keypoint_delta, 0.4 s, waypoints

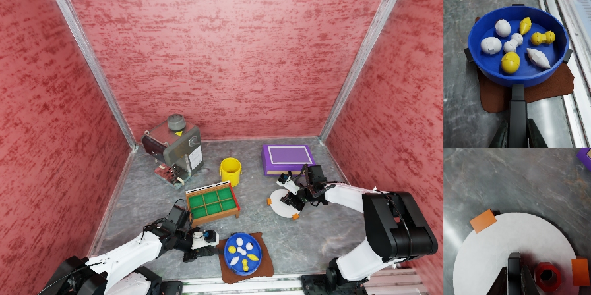R 275 768 426, -41 85 32, 60 -1 80, 12. L -54 755 217, 74 67 -5, -3 -4 -100, 18. Camera 803, -1 71 70, 100 2 0

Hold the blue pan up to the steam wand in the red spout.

R500502498508501505494502486 L503522501510487519511484483
